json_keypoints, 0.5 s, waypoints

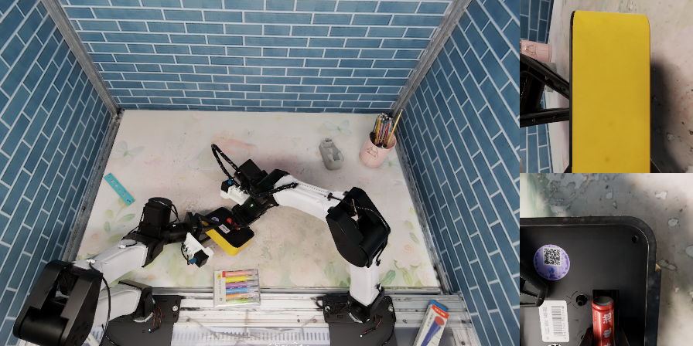R 234 51 63, -20 52 -83, 64 -57 -51, 13. L 216 121 63, 28 -83 -48, -42 35 -84, 41. Camera -98 -5 909, 52 -2 -85, 0 -100 2
{"right": {"points": [258.3, -11.1, 162.7, 223.7, 60.8, 71.6, 244.6, 42.1, 54.8]}, "left": {"points": [182.6, 220.3, 121.0, 203.5, 131.4, 37.5, 228.8, 110.2, 88.5]}}

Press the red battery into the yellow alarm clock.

{"right": {"points": [258.0, -10.7, 162.4, 219.0, 64.2, 74.0, 250.0, 37.0, 50.1]}, "left": {"points": [183.7, 219.8, 121.4, 211.5, 123.3, 55.0, 220.0, 116.3, 71.7]}}
